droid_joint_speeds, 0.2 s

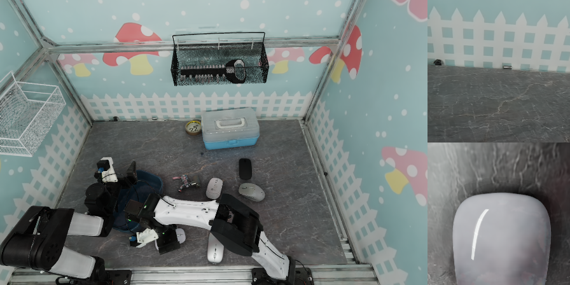R joints 72 124 99 -67 1 -37, 131 80 43, -1 -3 -100, 95 31 -2, 83. L joints -5 88 13 71 -3 -5, 373 279 142, 100 -4 -5, -3 -100 7, 93. Camera -120 -81 888, 63 0 -78, -1 -100 -1

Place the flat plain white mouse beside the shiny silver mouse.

[-0.01, 0.06, -0.18, 0.25, 0.00, -0.01, 0.10, 0.00, 0.00, 0.00, 0.00, 0.00, 0.00, 0.00]
